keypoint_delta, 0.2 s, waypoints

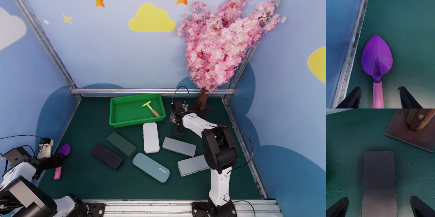R 133 736 543, 21 78 59, 95 -1 -31, 91. L -551 739 281, -12 81 57, 98 2 19, 59. Camera 808, 1 76 65, 100 -1 0

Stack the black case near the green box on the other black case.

R498505502495499503503500500 L500501500496500497505501499
